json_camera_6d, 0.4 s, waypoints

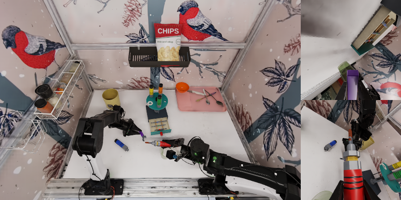R 72 226 713, -85 -16 50, 17 -98 -2, 26. L -72 203 887, 83 42 36, 48 -87 -9, 15. Camera 885, 0 -65 -76
{"right": {"position": [0.072, 0.226, 0.713], "rotation": [-0.501, -0.068, -0.863, 0.173, -0.985, -0.023], "gripper": 0.026}, "left": {"position": [-0.072, 0.203, 0.887], "rotation": [-0.273, -0.244, 0.931, 0.482, -0.872, -0.087], "gripper": 0.015}}

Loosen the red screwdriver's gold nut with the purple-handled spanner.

{"right": {"position": [0.128, 0.215, 0.737], "rotation": [-0.510, 0.147, -0.848, -0.088, -0.989, -0.119], "gripper": 0.000}, "left": {"position": [-0.072, 0.186, 0.883], "rotation": [-0.512, -0.184, 0.839, 0.467, -0.879, 0.093], "gripper": 0.000}}
